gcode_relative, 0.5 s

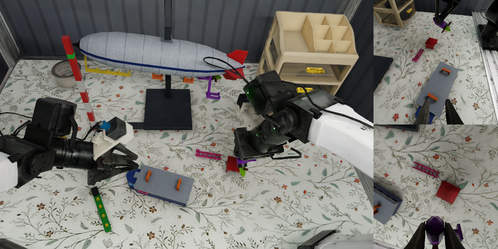R 247 -175 136, 29 20 -94, 22 -97 -14, 22. L 210 84 152, 15 -86 -48, -99 -17 1, 19. Camera -122 2 696, 63 -6 -78, -4 -100 5

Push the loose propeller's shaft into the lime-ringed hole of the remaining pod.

T1 G91 G1 X19.6 Y10.6 Z4.0 A-17.1 B-9.5 C7.9 S10.1
T2 G91 G1 X0.5 Y3.0 Z0.8 A0.2 B0.1 C0.7 S18.8
